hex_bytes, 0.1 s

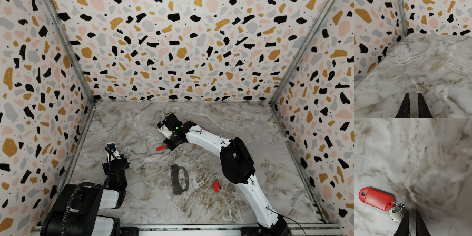R -16 855 539, -28 91 31, 67 -4 74, 10. L -276 779 434, -39 24 89, 92 9 38, 12. Camera 875, 2 77 64, 100 -2 0

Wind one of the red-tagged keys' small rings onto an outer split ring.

7FC8028047FF7F7806E56800800800800800800E13
